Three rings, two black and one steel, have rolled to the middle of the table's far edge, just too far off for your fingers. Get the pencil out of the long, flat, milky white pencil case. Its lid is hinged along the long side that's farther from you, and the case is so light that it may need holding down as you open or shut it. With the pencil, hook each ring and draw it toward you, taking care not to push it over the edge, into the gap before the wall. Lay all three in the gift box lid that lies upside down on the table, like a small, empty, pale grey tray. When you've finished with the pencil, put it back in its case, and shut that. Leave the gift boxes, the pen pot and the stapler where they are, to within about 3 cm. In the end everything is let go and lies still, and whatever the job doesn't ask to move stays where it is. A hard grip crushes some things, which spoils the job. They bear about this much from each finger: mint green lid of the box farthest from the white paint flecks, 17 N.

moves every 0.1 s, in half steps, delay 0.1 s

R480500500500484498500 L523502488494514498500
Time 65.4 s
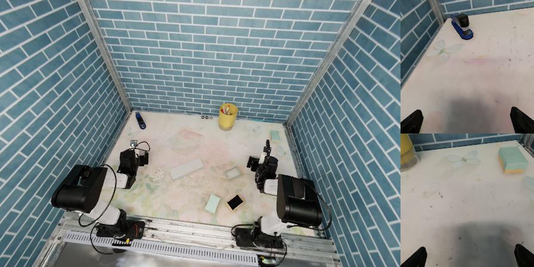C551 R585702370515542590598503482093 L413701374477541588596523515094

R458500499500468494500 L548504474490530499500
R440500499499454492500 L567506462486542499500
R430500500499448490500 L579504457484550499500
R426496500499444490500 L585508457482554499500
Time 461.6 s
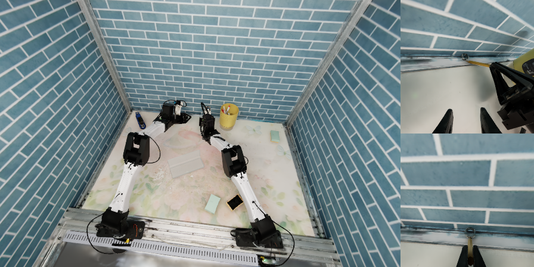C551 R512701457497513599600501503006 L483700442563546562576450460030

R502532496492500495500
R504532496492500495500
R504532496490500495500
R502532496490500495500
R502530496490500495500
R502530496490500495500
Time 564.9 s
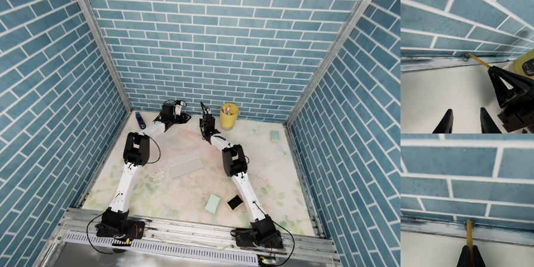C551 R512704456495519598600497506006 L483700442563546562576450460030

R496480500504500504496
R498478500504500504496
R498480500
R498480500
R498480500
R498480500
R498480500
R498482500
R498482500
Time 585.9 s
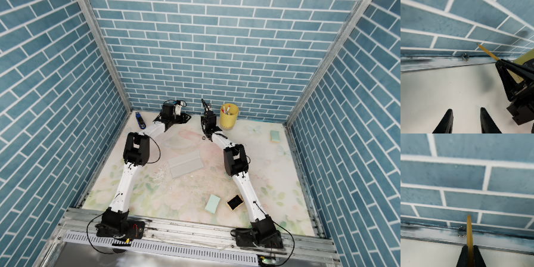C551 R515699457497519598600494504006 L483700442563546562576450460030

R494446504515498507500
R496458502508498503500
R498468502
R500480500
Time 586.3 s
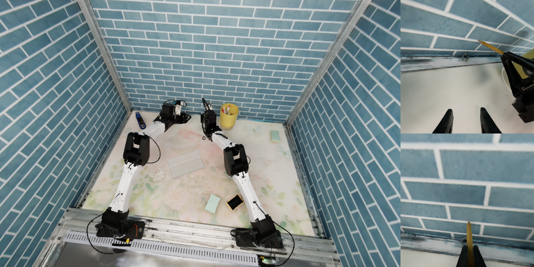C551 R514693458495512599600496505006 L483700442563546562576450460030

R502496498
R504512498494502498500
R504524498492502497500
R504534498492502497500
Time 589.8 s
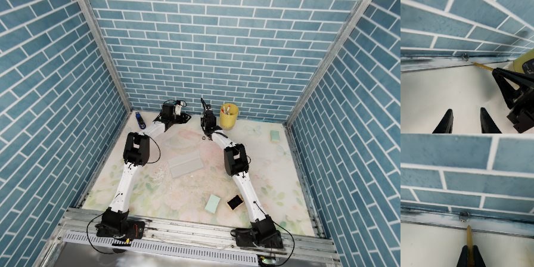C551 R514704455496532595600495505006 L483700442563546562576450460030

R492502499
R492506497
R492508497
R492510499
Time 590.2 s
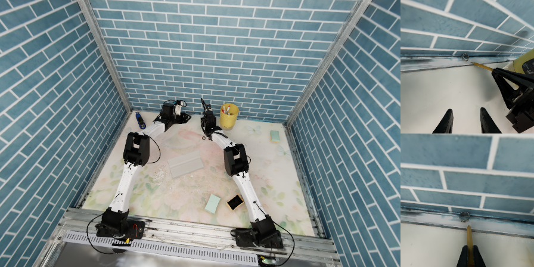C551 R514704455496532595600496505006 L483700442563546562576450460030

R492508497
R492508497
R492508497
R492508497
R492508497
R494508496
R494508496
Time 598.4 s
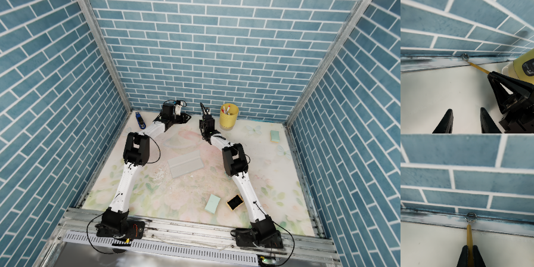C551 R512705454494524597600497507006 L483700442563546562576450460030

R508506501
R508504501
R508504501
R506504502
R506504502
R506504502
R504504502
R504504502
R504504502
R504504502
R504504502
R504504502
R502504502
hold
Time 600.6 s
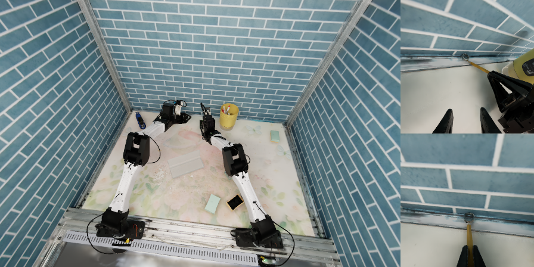C551 R513706454495523597600497506006 L483700442563546562576450460030

hold
R498502500
R498502502498500500500
R498502502
R498502502
R498502502
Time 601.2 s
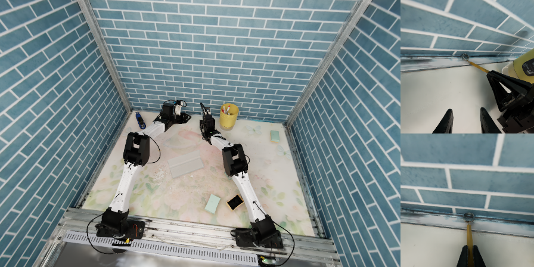C551 R513706454495523597600497506006 L483700442563546562576450460030

R498504504498500500500
R498504504
R498504504
R500502504
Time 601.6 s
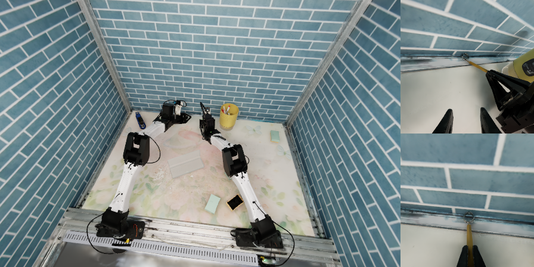C551 R512706455496524597600496505006 L483700442563546562576450460030

R500502504498498502500
R500502504
R500502504
R500504504
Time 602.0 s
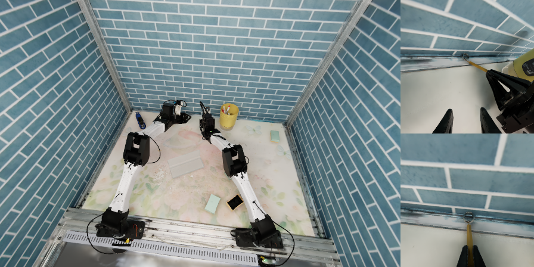C551 R512706455496526596600496505006 L483700442563546562576450460030

R500504504
R500502504
R500502502
R500502502
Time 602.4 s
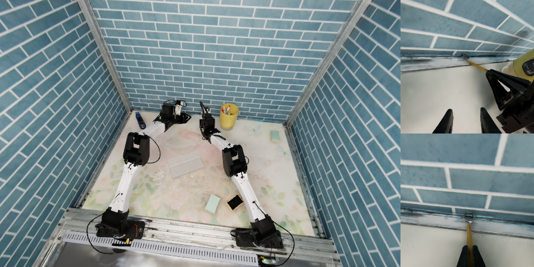C551 R512706455496526596600496505006 L483700442563546562576450460030

R500502504
R502502502
R502502502
R502502502
hold
R502504502
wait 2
R502504502506500502500
R502504500506500502500
R502504500508500501500
R502504498508498501500
R502504498508498501500
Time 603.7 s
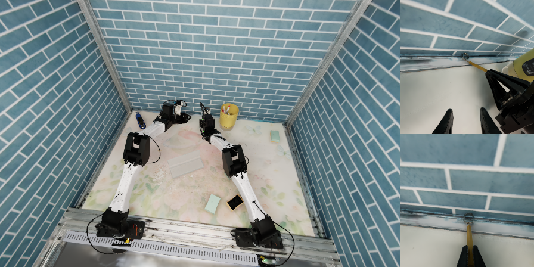C551 R512706455496523597600496505006 L483700442563546562576450460030

R502506498506498500500
R502506496
R502506496502498500500
R502506496504498500500
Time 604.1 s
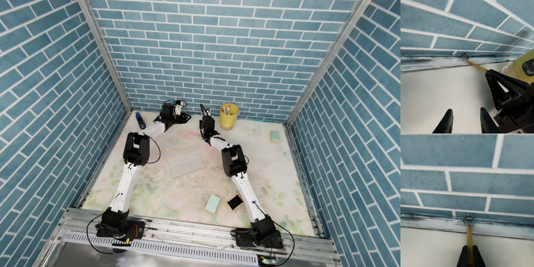C551 R512706455496519598600497504006 L483700442563546562576450460030

R502506494
R502508494502498498500
R502508494502498498500
R502506494
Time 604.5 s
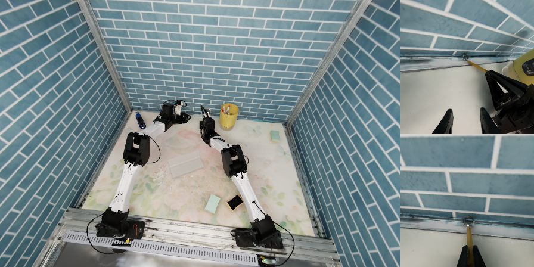C551 R512707455496515599600498504006 L483700442563546562576450460030

R502508494502498498500
R502508494
R502508494502498496500
R502508494
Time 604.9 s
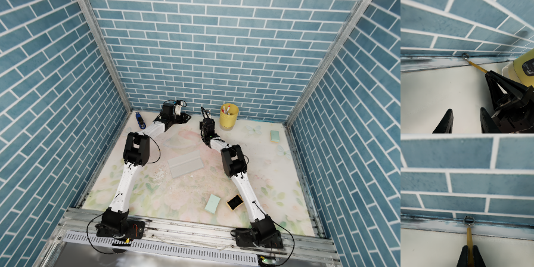C551 R512707455496512599600498504006 L483700442563546562576450460030

R502508494502498496500
R502508494
R502508494502500496500
R502508494502500496500
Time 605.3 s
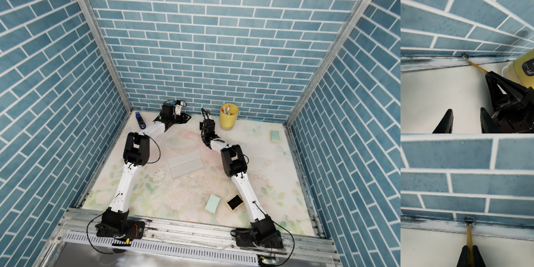C551 R513707454495510599600498505006 L483700442563546562576450460030

R502510494504500496500
R502510494
R500508496
R500508496
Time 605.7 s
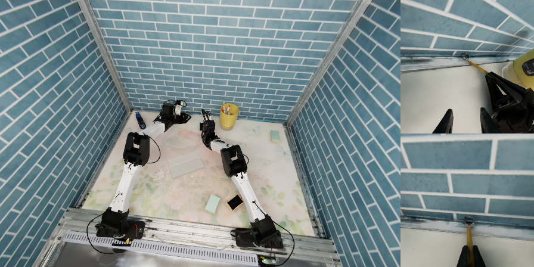C551 R513707454494507600600498506006 L483700442563546562576450460030

R500508496
R500508496
R500508496
R500508496
R500508496
R500508496
R500508496
R500508496
R500508496
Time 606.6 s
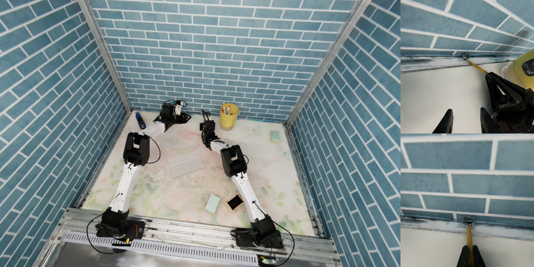C551 R513707454494506600600498506006 L483700442563546562576450460030

R500508496
R500508498
R500508498
R500508498
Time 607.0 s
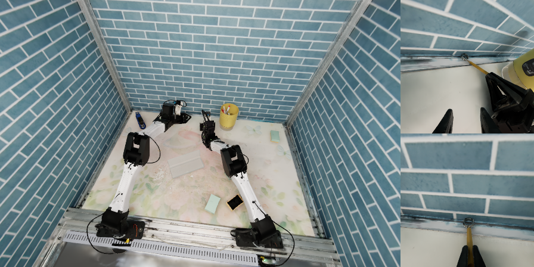C551 R513707454494506600600497506006 L483700442563546562576450460030

R500506498
R500506498494502498508
R498506500494502498500
R498506500490502499500
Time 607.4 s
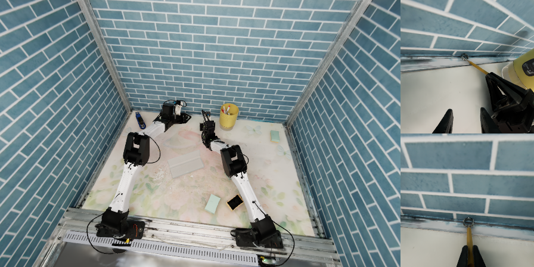C551 R513707454494506600600497506006 L483700442563546562576450460030

R498502502490502499500
R498500502488500499500
R498500502488500499500
R496500504486500499500
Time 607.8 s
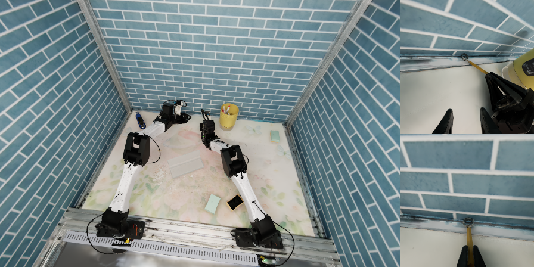C551 R513707454495507600600496505006 L483700442563546562576450460030

R496500504486500501500
R498500504486500501500
R500500504486498503500
R500500506486498503500
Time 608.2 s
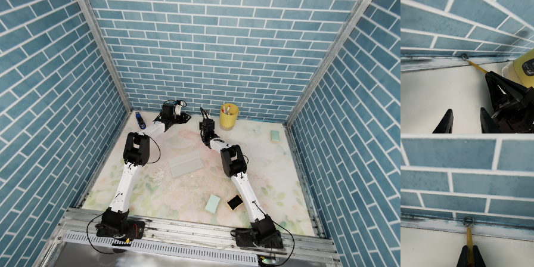C551 R512707454496511599600495505006 L483700442563546562576450460030

R500498506486498503500
R500498506488498503500
R500502504490498505500
R502502504492498505500
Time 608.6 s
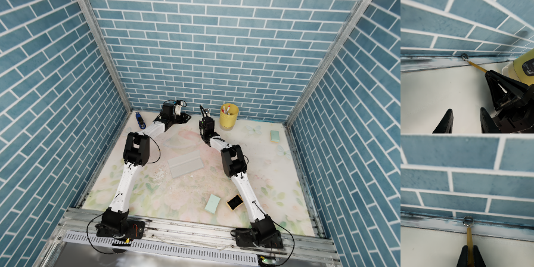C551 R512706455496516599600494505006 L483700442563546562576450460030

R500502504492498505500
R500502504494498504500
R500502504494498504500
hold
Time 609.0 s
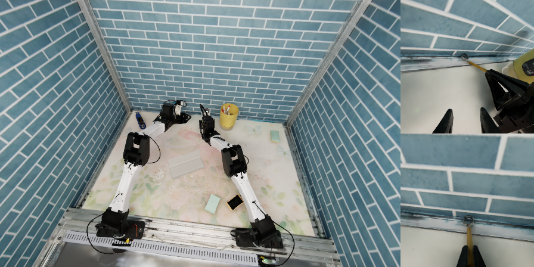C551 R512706455496519598600494505006 L483700442563546562576450460030

hold
hold
hold
hold
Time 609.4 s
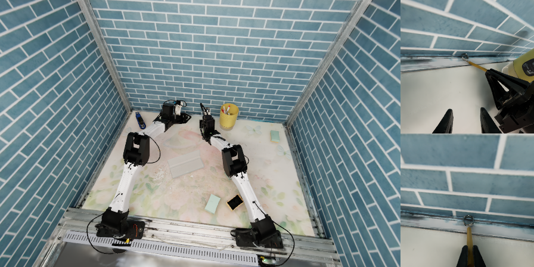C551 R512706456495521598600496506006 L483700442563546562576450460030

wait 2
R498504500504500502500
R496506498
R496506498
R496508496506500502500
R496508496508500501500
R496510494508500501500
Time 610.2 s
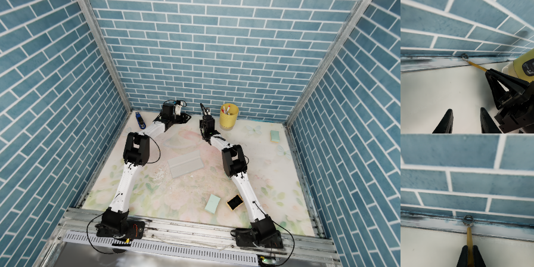C551 R512706456495520598600497506006 L483700442563546562576450460030

R495510492506500500500
R495512492
R495512490504500498500
R495512490
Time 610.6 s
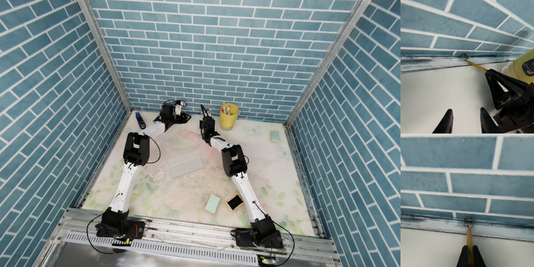C551 R512706455495516599600498505006 L483700442563546562576450460030

R495514490504500498500
R495514490
R495514488
R495516488502500496500
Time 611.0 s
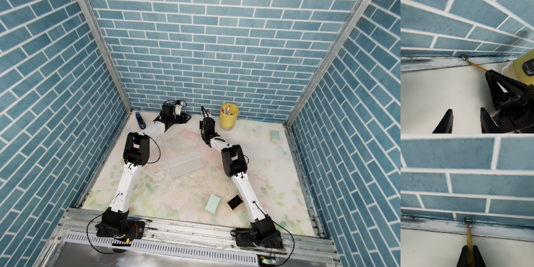C551 R512706455495514599600498505006 L483700442563546562576450460030

R495516488
R495516488
R495516488500500494500
R493518489
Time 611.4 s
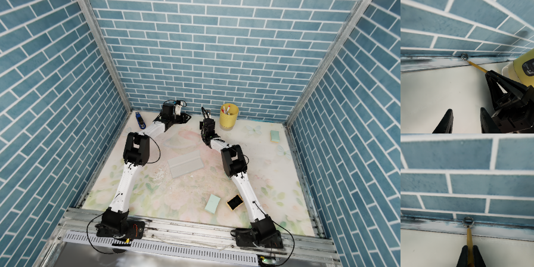C551 R513707455495511599600499505006 L483700442563546562576450460030

R493518491498500494500
R495516490498500494500
R495516490498500494500
R495516490498500494500
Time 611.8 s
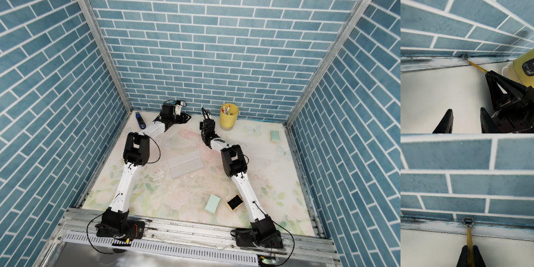C551 R513707455495510599600500505006 L483700442563546562576450460030

R495516492496500494500
R499516492496500494500
R500516494494500495500
R500514494494502495500
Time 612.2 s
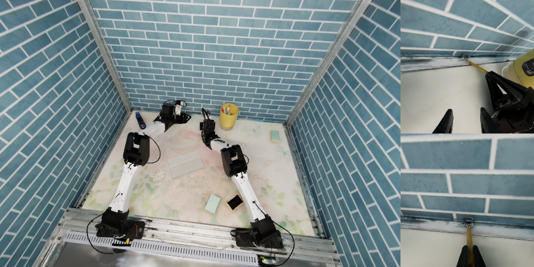C551 R513707454495509599600499505006 L483700442563546562576450460030

R500510496494502495500
R502510498494502496500
R500508498
R500504498496500498509
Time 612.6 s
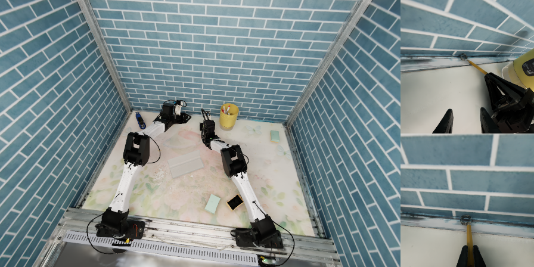C551 R513708454495510599600497505006 L483700442563546562576450460030

hold
R498492500
R498490500
R498490502
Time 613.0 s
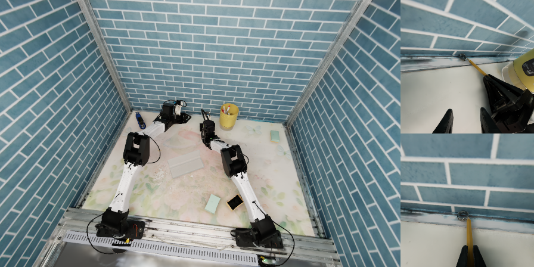C551 R513710454495512599600496505007 L483700442563546562576450460030

R498490502
R500490502
R500482500
R500476500
R500462504
R503448510502500502500
R503434516
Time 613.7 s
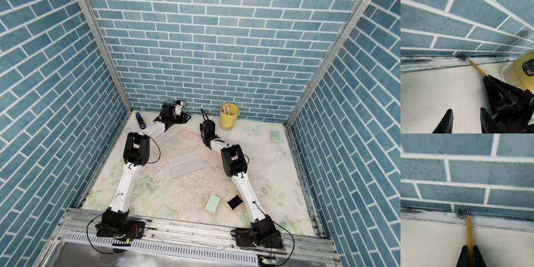C551 R513710453495515599600495505007 L483700442563546562576450460030

R504418522504500504500
R506406528508500505500
R507392532515500507500
R503384532521500510500
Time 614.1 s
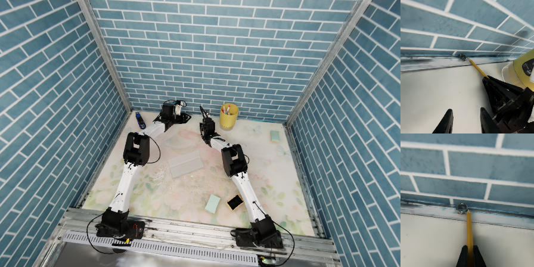C551 R513711453496524597600493506007 L483700442563546562576450460030

R499378534527498512500
R499374534535498513500
R501372536539498515500
R501378534541500515500
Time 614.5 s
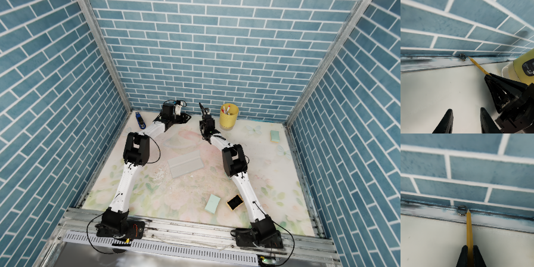C551 R513709454496529596599491506007 L483700442563546562576450460030

R501374536543500515500
R501372536545500514500
R503372536545500516500
R503376534543500517500
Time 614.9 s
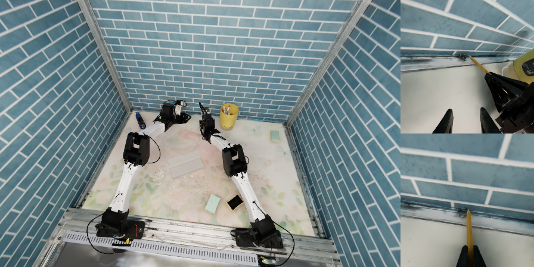C551 R513708454496528596599491507007 L483700442563546562576450460030

R503374534543500517500
R503374534543500517500
R503372534543500517500
R503374532543500517500
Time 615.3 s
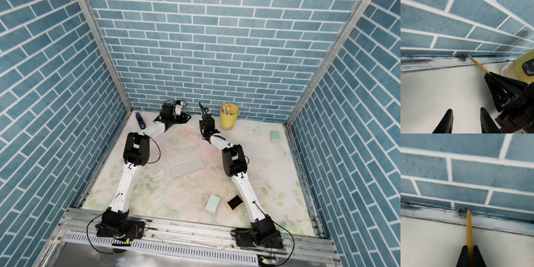C551 R512708455496528596599490507007 L483700442563546562576450460030

R503376532543500517500
R502384530541500517500
R500398524537500513500
R497422516531500512500
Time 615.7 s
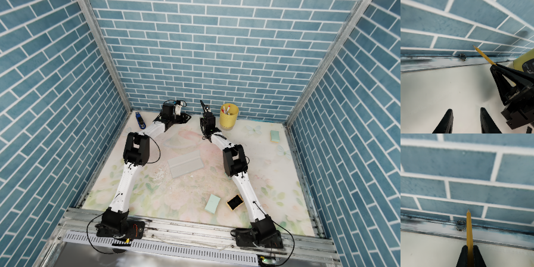C551 R513701457496521598600493506007 L483700442563546562576450460030

R495438510525500510500
R495442510525500508500
R497448508521500508500
R496456506519500507500
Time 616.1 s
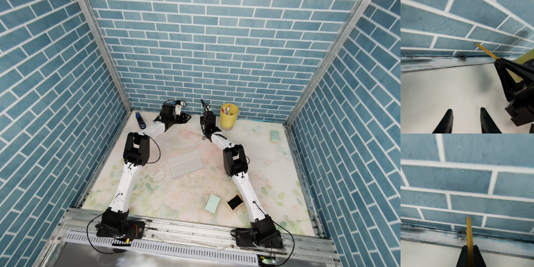C551 R513698458495517599600494506007 L483700442563546562576450460030

R498462506514500505500
R498472504510500503500
R500482502506500502500
R500490500
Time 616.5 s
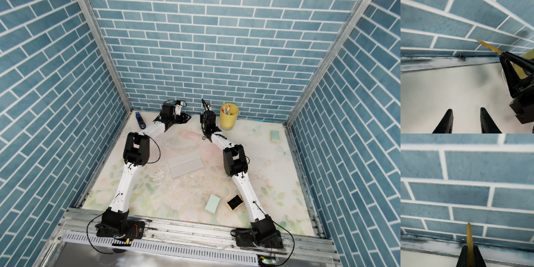C551 R513694459495510599600496506007 L483700442563546562576450460030

hold
hold
R500506498
R500506498
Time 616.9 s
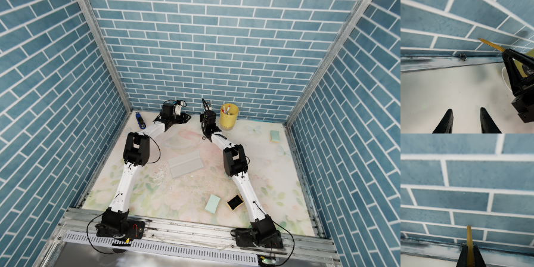C551 R513692459495507600600497506007 L483700442563546562576450460030

R500506498
R500506498
R500506498
R500506498
R500506498
R502506498
R500504498
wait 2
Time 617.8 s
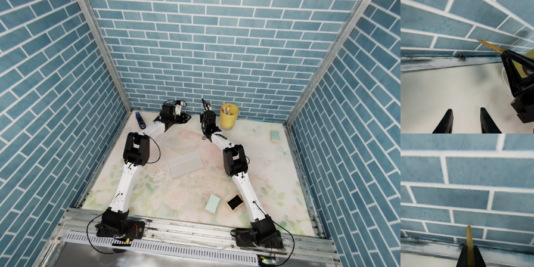C551 R513693459495509599600496506007 L483700442563546562576450460030

hold
hold
hold
R496500496498500500490
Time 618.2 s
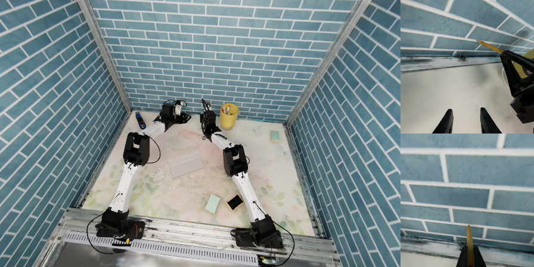C551 R513693459495509599600496506007 L483700442563546562576450460030

R491504491496500500494
R487508487492500501500
R485506485490500501500
R483502485490502503500
